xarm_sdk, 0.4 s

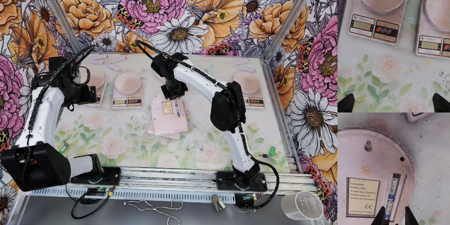R 342 -21 122, 15 -10 -98, 38 -91 15, 24. L 266 362 194, 40 8 -91, 21 -98 0, 93. Camera -167 -12 842, 51 2 -86, 4 -100 0
right.set_servo_cartesian([341.8, -21.0, 122.4, 171.6, -5.6, 23.6])
right.set_gripper_position(217)
left.set_servo_cartesian([265.8, 362.0, 194.0, 179.8, -24.0, 12.0])
left.set_gripper_position(849)

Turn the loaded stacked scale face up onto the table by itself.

right.set_servo_cartesian([291.8, -20.5, 159.8, 159.0, -12.6, 44.4])
right.set_gripper_position(414)
left.set_servo_cartesian([266.0, 362.0, 193.9, 179.8, -24.0, 12.0])
left.set_gripper_position(850)
